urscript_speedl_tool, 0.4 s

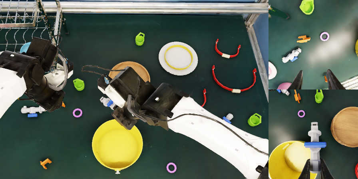R -5 699 267, -37 89 27, 61 1 79, 18. L -214 727 302, 5 99 9, 83 1 -55, 43. Camera 866, 4 90 43, 100 -5 0

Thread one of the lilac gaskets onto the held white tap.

speedl(in_tool([-0.080, 0.045, -0.065, -0.06, -0.16, 0.15]), a=5) # right
rq_move(239) # right
speedl(in_tool([0.051, 0.048, 0.087, -0.04, -0.13, 0.30]), a=5) # left
rq_move(136) # left
